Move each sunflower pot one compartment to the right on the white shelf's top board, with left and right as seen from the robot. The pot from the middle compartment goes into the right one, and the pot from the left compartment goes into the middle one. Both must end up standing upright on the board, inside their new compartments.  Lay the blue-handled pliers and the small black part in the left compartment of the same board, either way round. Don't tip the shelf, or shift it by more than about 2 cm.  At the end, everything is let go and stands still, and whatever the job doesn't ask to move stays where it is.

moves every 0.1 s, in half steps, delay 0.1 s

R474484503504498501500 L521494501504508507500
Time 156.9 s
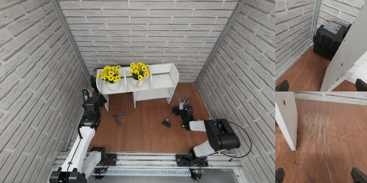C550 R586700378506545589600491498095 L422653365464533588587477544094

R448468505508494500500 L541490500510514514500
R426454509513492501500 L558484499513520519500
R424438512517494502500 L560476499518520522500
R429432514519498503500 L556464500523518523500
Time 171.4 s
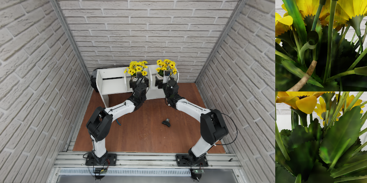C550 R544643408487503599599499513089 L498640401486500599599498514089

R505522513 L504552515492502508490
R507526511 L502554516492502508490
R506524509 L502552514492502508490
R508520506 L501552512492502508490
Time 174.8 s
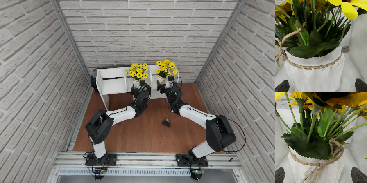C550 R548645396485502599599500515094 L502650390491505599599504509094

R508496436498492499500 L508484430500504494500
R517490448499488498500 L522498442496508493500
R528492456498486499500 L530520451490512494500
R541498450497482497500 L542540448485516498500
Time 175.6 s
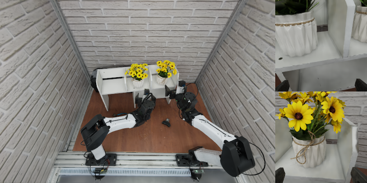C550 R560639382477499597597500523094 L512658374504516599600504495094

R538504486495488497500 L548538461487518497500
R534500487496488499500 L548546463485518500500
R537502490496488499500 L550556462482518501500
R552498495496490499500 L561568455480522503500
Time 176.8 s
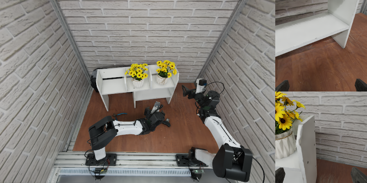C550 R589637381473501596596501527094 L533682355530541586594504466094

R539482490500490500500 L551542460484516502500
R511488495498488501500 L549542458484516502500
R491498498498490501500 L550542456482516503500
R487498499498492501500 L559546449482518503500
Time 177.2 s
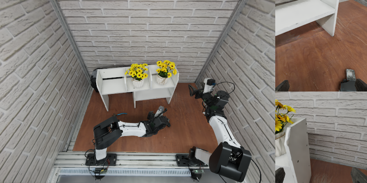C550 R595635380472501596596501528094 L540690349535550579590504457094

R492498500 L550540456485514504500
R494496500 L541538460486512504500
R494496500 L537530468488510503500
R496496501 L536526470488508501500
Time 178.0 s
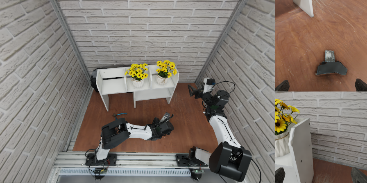C550 R595634379470501595595501530094 L549701339541561568585502447094

L523508484496504499500
L525508483496504499500
L523510484
L519508487
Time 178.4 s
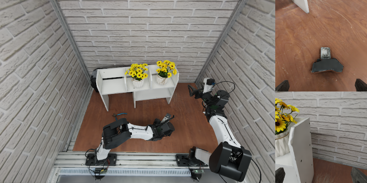C550 R595635379470501595595501530094 L550702338541563565584502445094

L516502490
L514498492
L515494494
L513496495
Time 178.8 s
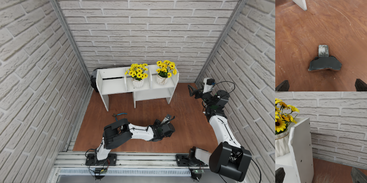C550 R595635379470501595595501530094 L551703337541564565584502445094

L513496495
L511496495
L506498498
hold
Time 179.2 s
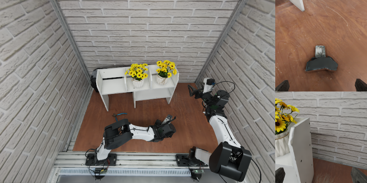C550 R595635379470501595595501530094 L553703336543563565583500445094

hold
hold
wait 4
L512518522
L524534537
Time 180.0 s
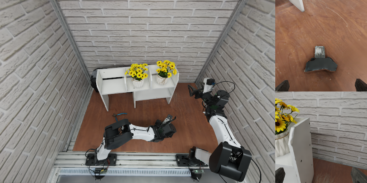C550 R595635379470501595595501530094 L553703336542563565584501445094

L532542541500498500500
L525542539
L520530530
L520522522
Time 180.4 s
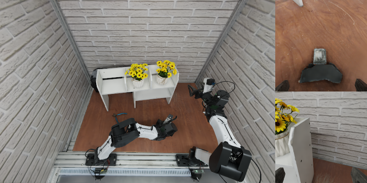C550 R595635379470501595595501530094 L556712342539564566585502447094

L521516517501504496500
L518514514499504496500
L515512510499504496500
L510512508499504496500
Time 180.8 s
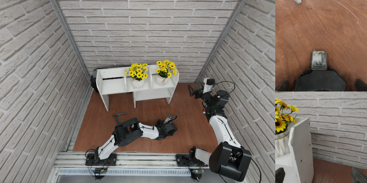C550 R595635379470501595595501530094 L558715343539564566585502448094

L508514506499504496500
L510516506499506496500
L508516508499506496500
L508512506
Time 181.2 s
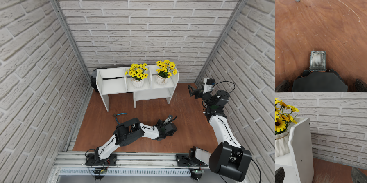C550 R595635379470501595595501530094 L558718344539564566585502447094

L505506505
L502506501
L502506501
L501506502
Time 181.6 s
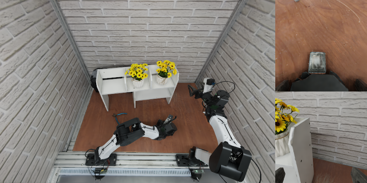C550 R595635379470501595595501530094 L559718344540564566585501447094

L501506502
L501506502
L498506501
L497508497
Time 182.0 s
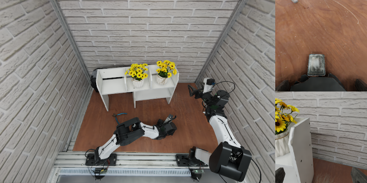C550 R595635379470501595595501530094 L559718345542563565584500446094

L497506497
L495506497
L495506497
L495506497
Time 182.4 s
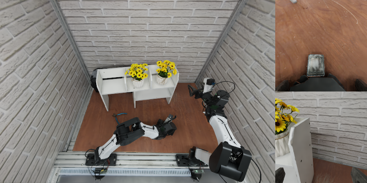C550 R595635379470501595595501530094 L560718345542563565584500445094

L495506497499498502460
L495506497499498502460
L495506497499498502477
L497506497499498502483
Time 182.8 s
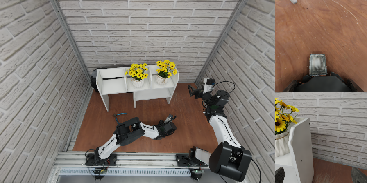C550 R595635379470501595595501530094 L559718345542563565584500445070

L497506497499498502483
L497506497499500502483
L496482499
L496460499
L485432504
L476404510
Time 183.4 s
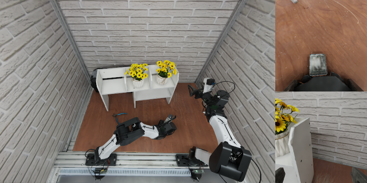C550 R595635379470501595595501530094 L558717344540565565584502446070

L462380522
L454358537506500490490
L469380531507500488490
L491414521508502490490
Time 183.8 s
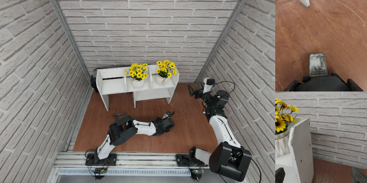C550 R595635379470501595595501530094 L550705348538567564585502448070

L508446506506504492490
L509460504507506494490
L514456505508504492490
L516454506508504490490
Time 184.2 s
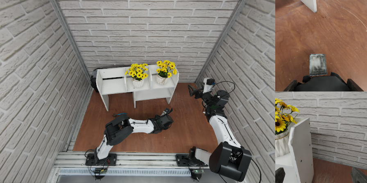C550 R595635379470501595595501530094 L549704348537568563585503447070

L516454506508504490490
L514456507507502488490
L514460507507502488490
L512472505504500491490
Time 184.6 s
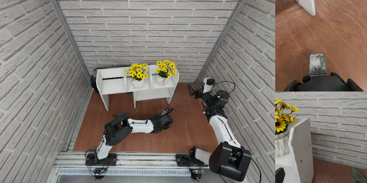C550 R595635379470501595595501530094 L550700349540565564584502446070

L505490503
hold
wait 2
L472464505496502501490
L445426510493504504490
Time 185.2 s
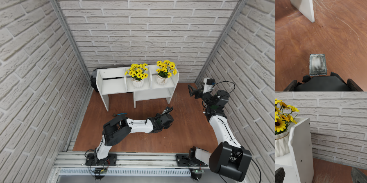C550 R595635379470501595595501530094 L551698349542564564584500446070

L411400515491506506490
L386400522488504509490
L384442514488502516490
L391488502483504521490
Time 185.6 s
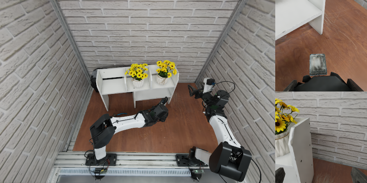C550 R595635379470501595595501530094 L537674354545562565584495446070

L401516493482504525490
L425530489481504524490
L425516491484502519490
L422506494488500516490
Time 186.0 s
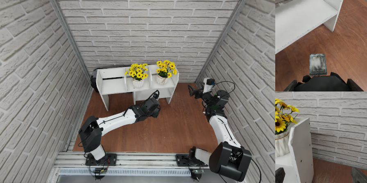C550 R595635379470501595595501530094 L526672355541568561584498446070

L409496499487498514490
L425500497491498513490
L424502495489498513490
L424506493489498513490
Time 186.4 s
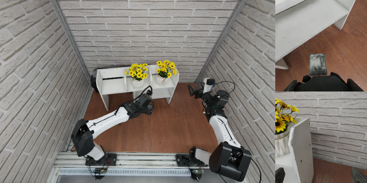C550 R595635379470501595595501530094 L515666357539569562586498449070

L410502497489496513490
L426504495490496511490
L428502492490496511490
L426504493488496511490
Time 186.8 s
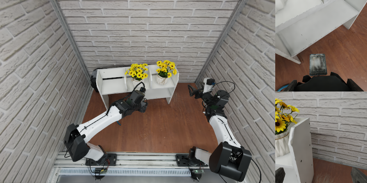C550 R595635379470501595595501530094 L504661358535570562588498452070

L412500496488494511490
L431500495492496508490
L434492494493496506490
L434488494493496506490
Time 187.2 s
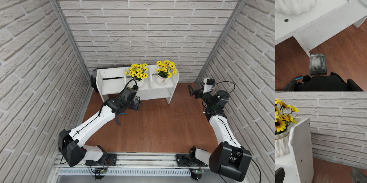C550 R595635379470501595595501530094 L492658359531571563590499456070

L421482500493492506490
L437484498495496505490
L441480503497496503490
L439480510497496503490
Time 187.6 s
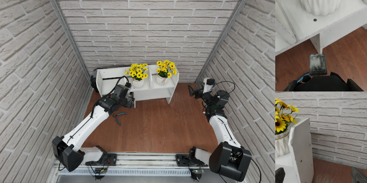C550 R595635379470501595595501530094 L481653361527571565592500461070

L428474517499494502490
L445480512
L454482520501500502490
L459484533502502501490
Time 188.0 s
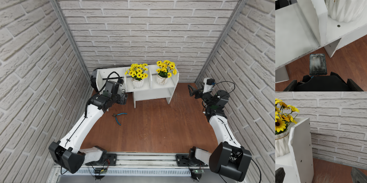C550 R595635379470501595595501530094 L470648365523569568594501467070

L450480553502500501490
L466492544
L482504556500506500490
L491514567499510498490
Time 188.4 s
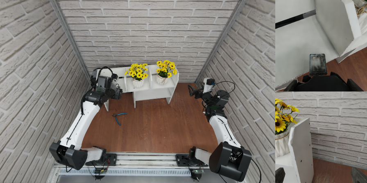C550 R595635379470501595595501530094 L462644371521567571595502469070

L487510586503510495490
L491506575505510497490
L503514565505512497490
L510520555505514495490
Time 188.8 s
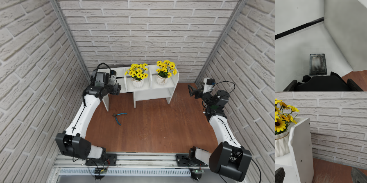C550 R595635379470501595595501530094 L459645382524566571595501468070

L510524555505512495490
L507526552503510495490
L507524544503508497490
L507526533501506498490
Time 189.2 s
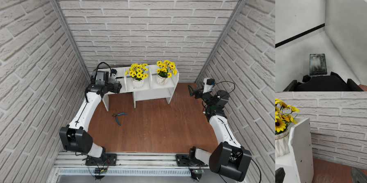C550 R595635379470501595595501530094 L460648388528564571593500464070

L505526526
L503532520
L500542516
L500550515494504500490
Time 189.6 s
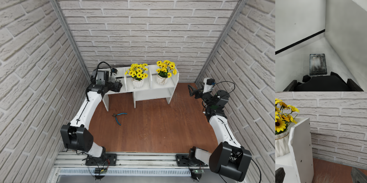C550 R595635379470501595595501530094 L460648390529562573593501463070

L500552515494504500490
L501544512494504500490
L503538512494502500490
L503532510493502498490
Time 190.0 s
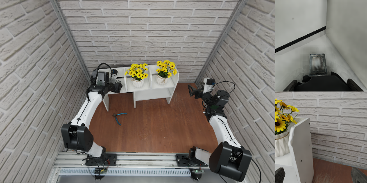C550 R595635379470501595595501530094 L460650391529562573593501462070

L502532508493502498490
L502534508493502498490
L500534508494502500490
L500530506494502500490
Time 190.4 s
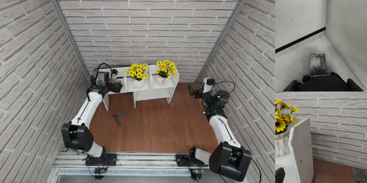C550 R595635379470501595595501530094 L460652392530562572592500462070

L501518504
L500506500
hold
hold
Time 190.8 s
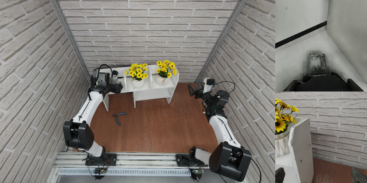C550 R595635379470501595595501530094 L460655392530564571592499461070

hold
L500496500
hold
L500496500500498500515
L500496500500498500515
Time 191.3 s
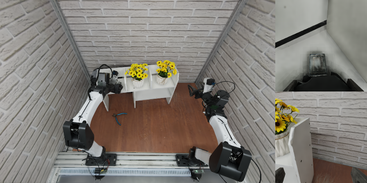C550 R595635379470501595595501530094 L460655392530564571592499461072

L500496500500498500512
hold
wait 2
L499480498
L499462498
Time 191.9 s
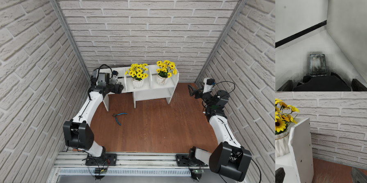C550 R595635379470501595595501530094 L460654392530564571592499461083

L497444490500494500500
L497442480500490500500
L493472448496476501500
L491490420496466501500
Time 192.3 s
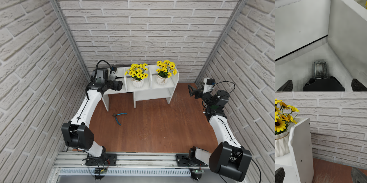C550 R595635379470501595595501530094 L460645392527561574594500465083

L489498420498466501500
L480516425496462499500
L476540432494460500500
L476560432490460501500
